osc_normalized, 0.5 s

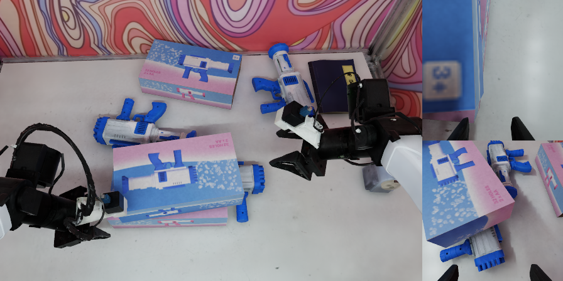R 340 -173 184, 25 76 -60, 95 -32 -2, 65. L 218 185 97, 4 -52 -85, -99 -11 3, 41. Camera 20 -17 795, 49 -3 -87, -3 -100 2

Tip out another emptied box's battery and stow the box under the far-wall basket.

[0.000, 0.000, 0.000, 0.000, 0.000, 0.000, -0.40, 0.020, -0.103, -0.028, 0.000, -0.002, 0.005, 0.14]
